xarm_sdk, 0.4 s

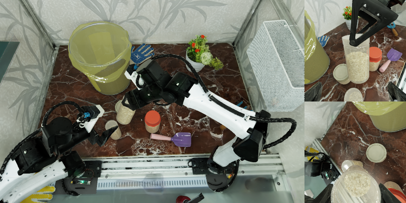R 212 52 259, 18 66 -73, 61 -65 -44, 66. L 140 142 252, 63 -68 -39, -76 -65 -9, 94. Camera -127 -12 887, 46 -2 -89, -3 -100 1
right.set_servo_cartesian([212.1, 52.4, 258.8, -148.9, -31.4, 25.7])
right.set_gripper_position(602)
left.set_servo_cartesian([140.1, 141.9, 251.8, -166.3, -66.3, -62.0])
left.set_gripper_position(850)

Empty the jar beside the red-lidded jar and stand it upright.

right.set_servo_cartesian([207.6, 57.2, 284.8, -144.9, -34.9, 24.4])
right.set_gripper_position(233)
left.set_servo_cartesian([140.0, 141.8, 251.8, -166.4, -66.4, -62.0])
